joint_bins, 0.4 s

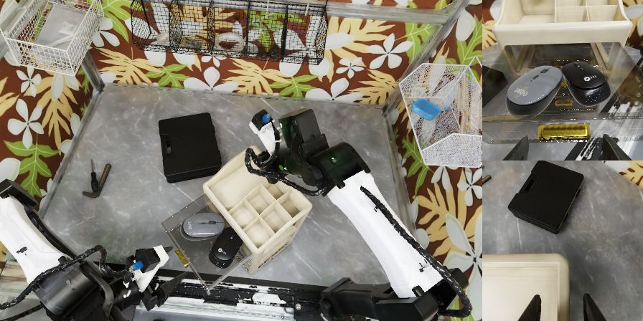R joints 34 78 85 -56 -6 -7, 287 -84 279, 46 45 -76, 68 -73 -2, 35. L joints -125 43 37 -54 -67 -57, 42 93 211, 63 -69 -35, -74 -67 -1, 65. Camera -91 -46 887, 52 2 -86, 9 -100 3

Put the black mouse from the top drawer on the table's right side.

129 128 128 128 129 129 94 118 149 149 75 129 76 177
